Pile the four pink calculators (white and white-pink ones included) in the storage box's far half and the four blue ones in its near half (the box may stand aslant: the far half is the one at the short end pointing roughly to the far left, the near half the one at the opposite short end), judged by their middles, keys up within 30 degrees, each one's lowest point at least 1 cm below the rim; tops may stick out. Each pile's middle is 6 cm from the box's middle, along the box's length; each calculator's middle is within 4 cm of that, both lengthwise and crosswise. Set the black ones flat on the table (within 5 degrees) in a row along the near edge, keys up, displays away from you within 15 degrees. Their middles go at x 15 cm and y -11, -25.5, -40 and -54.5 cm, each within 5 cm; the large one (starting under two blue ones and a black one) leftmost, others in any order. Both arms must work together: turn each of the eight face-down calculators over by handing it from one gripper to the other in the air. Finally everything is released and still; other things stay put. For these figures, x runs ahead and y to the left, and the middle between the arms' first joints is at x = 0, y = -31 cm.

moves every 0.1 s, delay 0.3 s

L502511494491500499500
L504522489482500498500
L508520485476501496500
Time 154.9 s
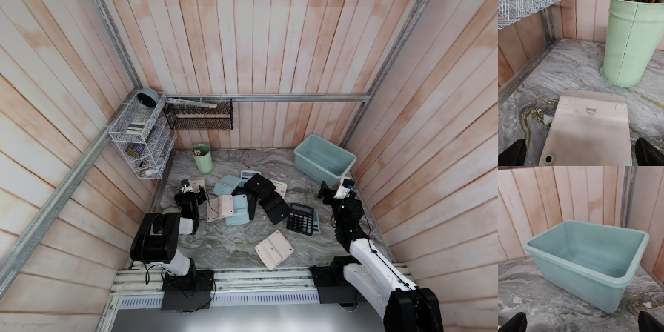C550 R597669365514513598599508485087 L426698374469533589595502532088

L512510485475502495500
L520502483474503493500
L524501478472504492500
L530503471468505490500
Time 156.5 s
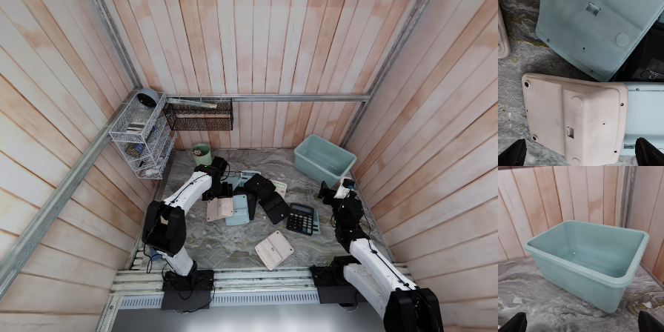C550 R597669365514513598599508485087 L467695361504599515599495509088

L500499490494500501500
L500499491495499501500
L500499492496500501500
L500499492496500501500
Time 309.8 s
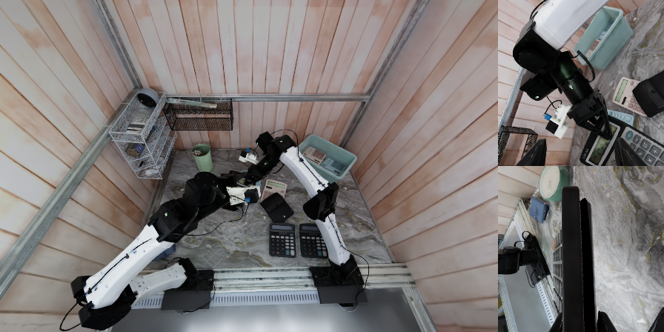C550 R496669361436571472539562568022 L500624336565535568521577440054

R462556450490477505490 L497504500
R465560452489479504490 L498504501
R473561461490484502490 L498503501
R480556469491488501490 L498502501
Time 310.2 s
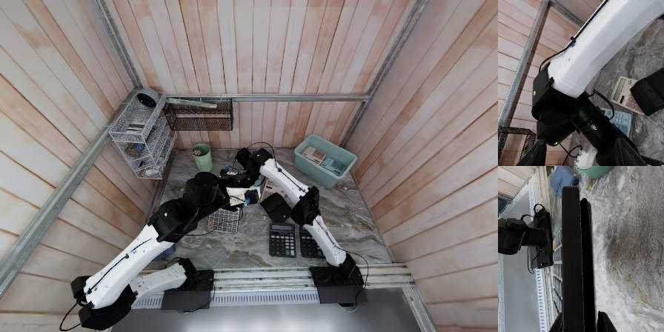C550 R480681345442566453510563577022 L499625335564536567520577440054

R490546480492494499490 L499501501
R496543488492497498490
R503541491491499495490
R506535492491500494490
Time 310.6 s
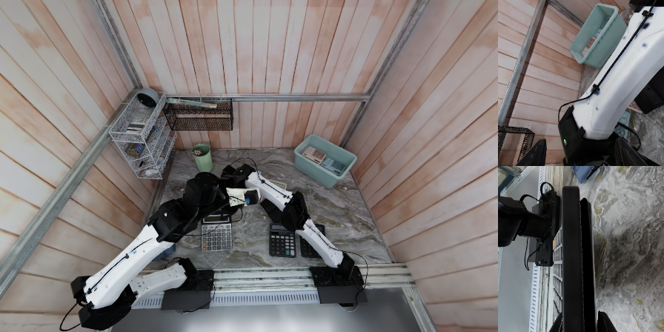C550 R471694333449563441494566575022 L499626335564537567519577439054

R506528492491500495490
R506523492491500495490
R506519493491500495490
R506518493491501495490
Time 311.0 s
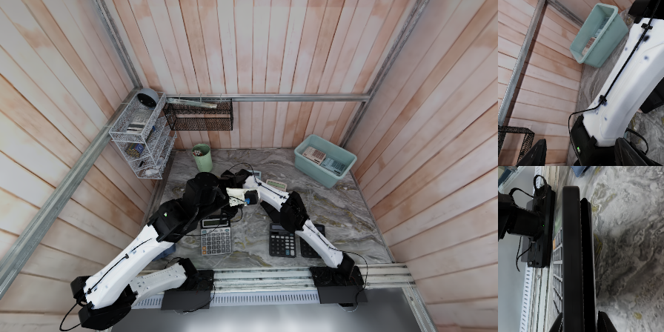C550 R470701331450562440493566575022 L499626335564537567519577439054

R506518492491501495490
R506518492491501495490
R506516493492501495490
R504511496494501496490
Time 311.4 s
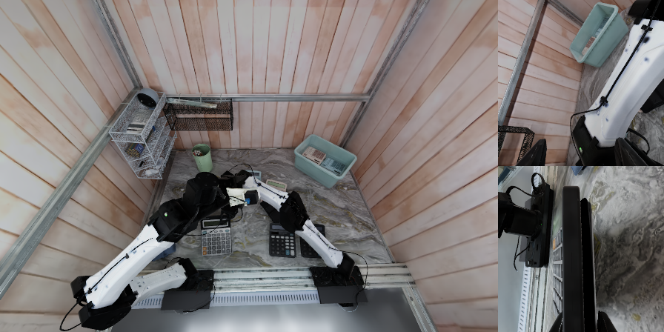C550 R470702331450562439492567574022 L499626335564538567519577439054

R503508498496501497490
R503504499497501497490
R503501499
R502499499
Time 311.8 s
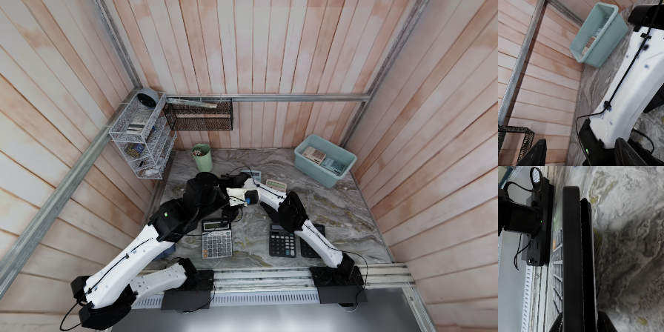C550 R471706330452560436494571571022 L499626335564538567519577439054

hold
hold
hold
hold
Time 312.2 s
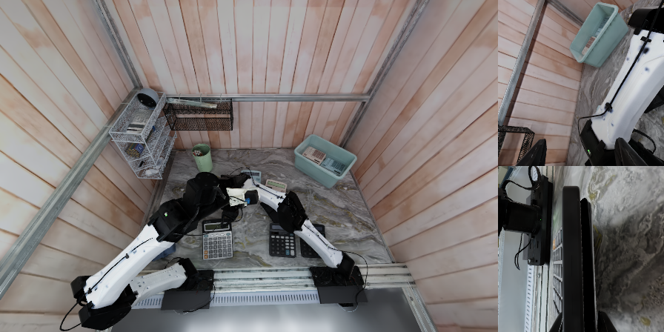C550 R471707329453559435496572569022 L499626335564538567519577439055

hold
R500500501501499500524
R500500501501499500524
R502499501500499500521
R504499500
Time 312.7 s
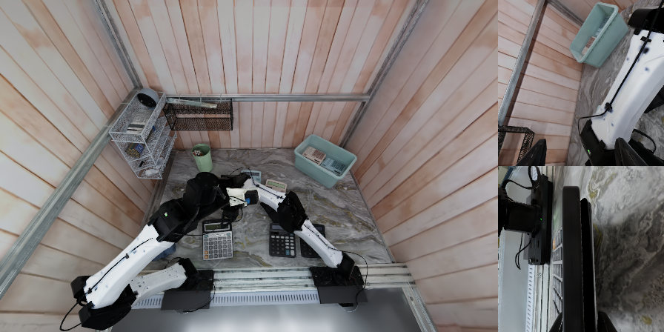C550 R471707329453559435496573569023 L499626335564538567519577439055

R509495504501499498500
R513490507502499498500
R515478515504500499500
R516472521506502500500 L500500500
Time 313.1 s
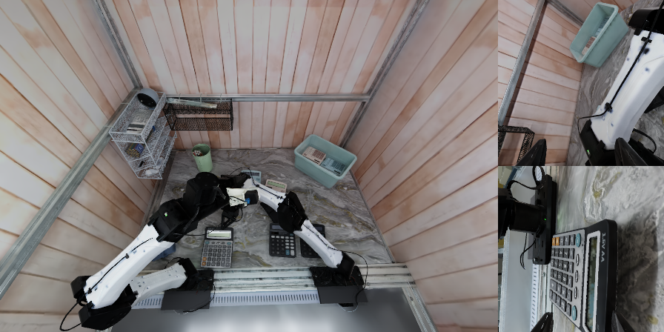C550 R472706328453558433496574567045 L499626335564538567519577439055

R524472516503504498500 L501504500498500500500
R534478507498505494500 L502507501496500500500
R550486494490506488500 L506521505487498501500
R558487489487508487500 L509534509479496503500
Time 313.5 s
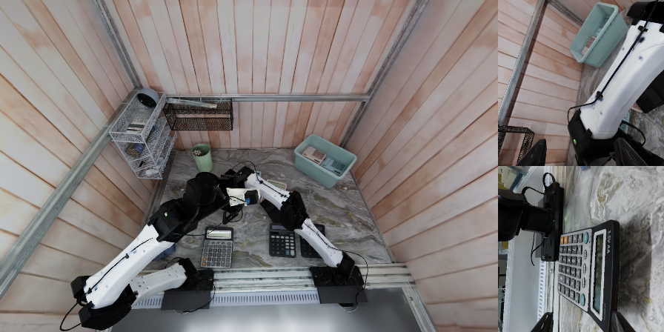C550 R474698332451557435497574567045 L499626335564538567519577439055

R567492482483509485500 L514552516467492506516
R571496478482510485500 L517566520459490508516
R571495472483510488500 L519573523454486510520
R570491468485509490500 L519576522452484510512
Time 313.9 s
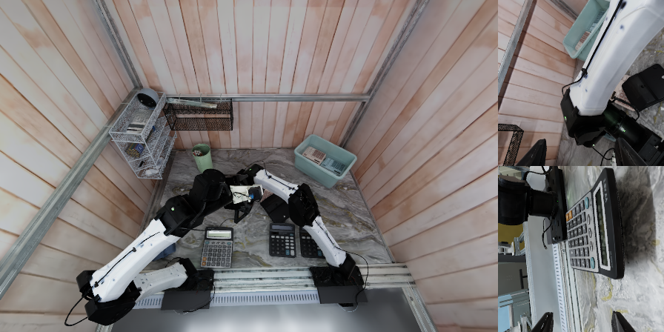C550 R491697330453554430514583554045 L501631339561546565520570432058

R567485463490508495500 L520573520453482511512
R565483461494507498500 L519570518454481511506
R565481457501505503500 L519569515457481512500
R563482456507504506500 L518570513459481513500
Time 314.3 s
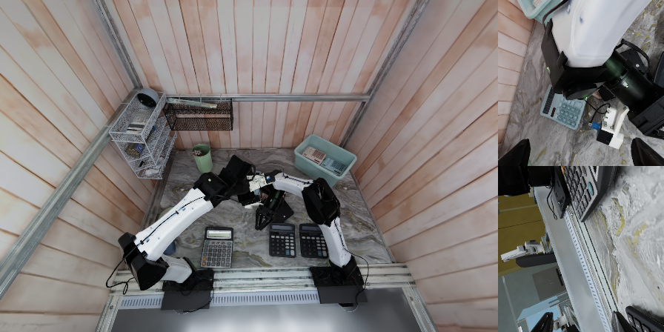C550 R515697321451543424535589528045 L510652351546575547526539412082

R558484460518500510500 L517571508462483514500
R554486465527497511500 L516571506465485514500
R545488477537491510500 L513567503470488513500
R538491486542487508500 L511561501475491511500
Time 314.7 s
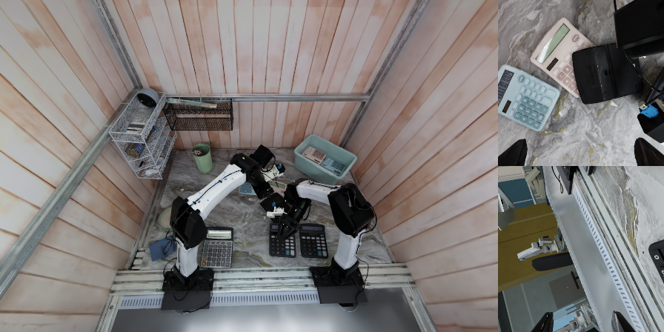C550 R535690307442538428536591519045 L520673363531593522540508409086

R530491497544482503500 L506545497481494508500
R526491502543480498500 L503531495486496506500
R521488509543477492500 L497516490489497504500
R517484515544476489500 L493509488491498504500
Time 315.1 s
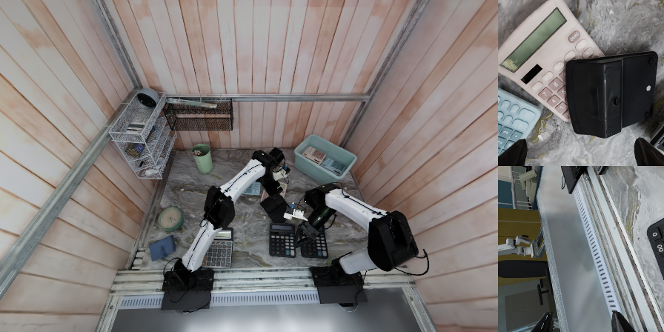C550 R546683302435552444522583551045 L529694371521598504550493414086

R508483519544475486500 L490508484491499504500
R501485523544476483500 L491508486492500504500
R480489528544479486500 L491508487492500504500
R461491534544482490500 L492505488493500503500
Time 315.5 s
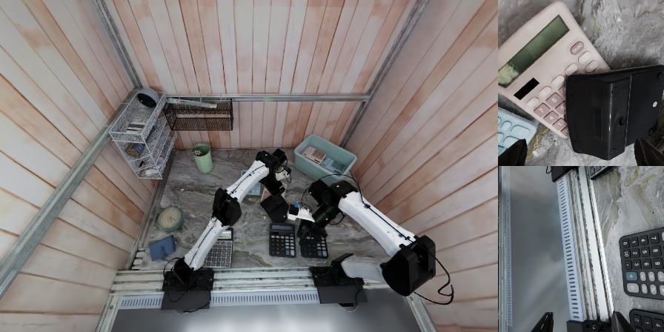C550 R548675305444572459508554584045 L531698372520598501553490416086

R446498530539486495500 L493505490494500503500
R436502526534489499500 L495506493495500502500
R446505517526492501500 L497506496497500502500
R457503512521494502500 L498505499
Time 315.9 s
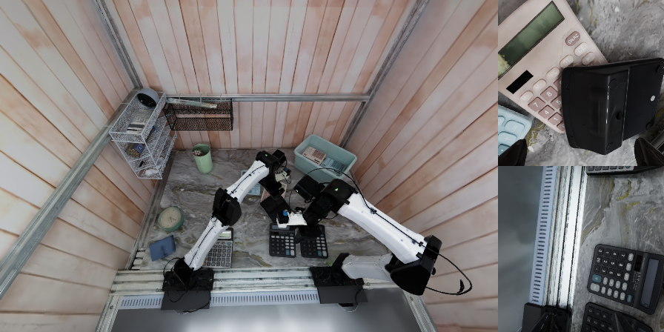C550 R539670307459588475483519597045 L530699370519598498553488416086

R473499513516498502500 L499504500
R483496513513500502500
R490495515511503502500 L501499502
R493495515510503502500
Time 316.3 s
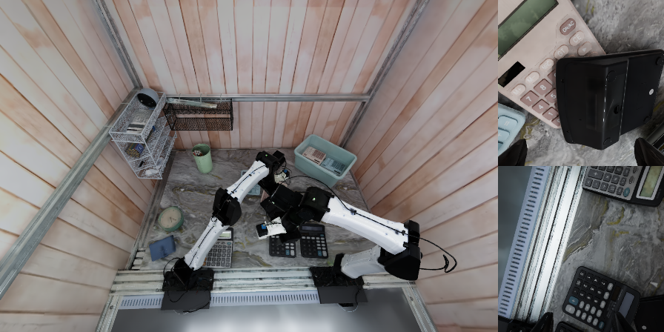C550 R524673306464592484468504595045 L529700369517598494553486416086

R494495514509503502500
R494495514509503502500
R495495514509502502500
R495495514509502502500
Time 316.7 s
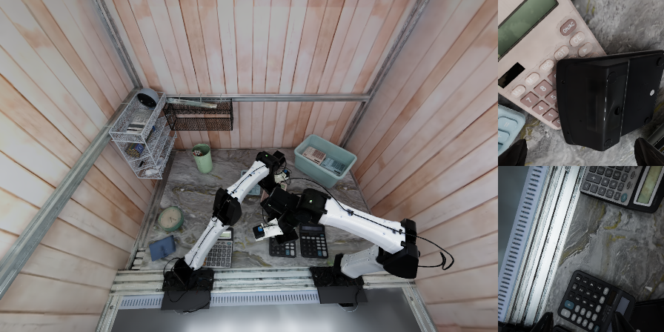C550 R522673306464592486467501594045 L529700369517598494553486416086

R495495512508502502500
R497496509506502501500
R499498505504501501500
R500499503
